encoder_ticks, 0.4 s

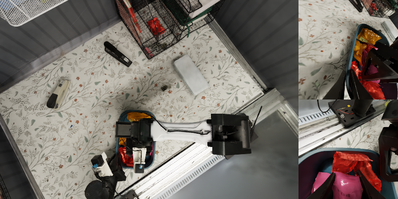R joints 55 120 82 -36 -40 -87, 156 113 47, -43 53 -74, 60 77 21, 41. L joints -24 35 12 -19 11 -13, 196 182 68, 58 -48 -66, -36 -88 32, 9. Camera 231 -6 774, 13 -9 -99, -55 -84 0
2669,3419,2979,1634,1596,1062,41,1780,2447,2180,1829,2173,1900,9

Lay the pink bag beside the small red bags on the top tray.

2671,3368,3065,1471,1597,1065,37,1783,2448,2180,1831,2167,1903,5
